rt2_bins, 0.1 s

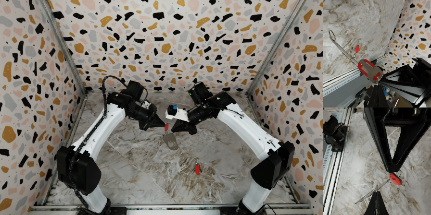R 282 2 251, -8 69 -71, 100 2 -9, 2. L 304 53 263, -1 -80 -61, 30 -58 76, 2. Camera -115 75 875, 64 -2 -77, -1 -100 2

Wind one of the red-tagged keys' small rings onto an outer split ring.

0 128 128 128 128 128 128 255 128 128 128 128 128 128 255
